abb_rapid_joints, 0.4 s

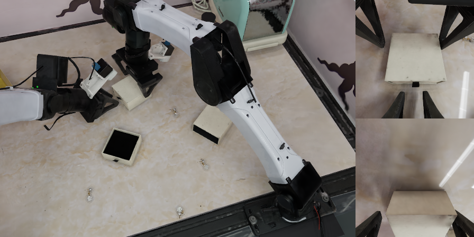R joints 29 148 139 -79 -9 95, 435 -51 39, -4 15 -99, -93 -38 -2, 93. L joints -24 117 66 1 34 31, 398 29 31, 27 -71 -65, -93 -37 2, 27. Camera -107 -4 700, 50 -16 -85, -29 -96 0
T_ROB_R: MoveAbsJ [28.8,147.9,139.2,-79.3,-8.5,94.8], vmax, fine, tool0;
T_ROB_R: g_MoveTo 93.4;
T_ROB_L: MoveAbsJ [-23.5,116.8,65.8,0.6,33.5,31.2], vmax, fine, tool0;
T_ROB_L: g_MoveTo 27.1;

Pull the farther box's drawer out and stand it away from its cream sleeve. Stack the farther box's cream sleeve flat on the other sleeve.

T_ROB_R: MoveAbsJ [28.9,150.3,140.9,-80.9,-8.4,93.7], vmax, fine, tool0;
T_ROB_R: g_MoveTo 93.9;
T_ROB_L: MoveAbsJ [-24.9,117.7,66.5,2.2,31.6,29.1], vmax, fine, tool0;
T_ROB_L: g_MoveTo 27.7;
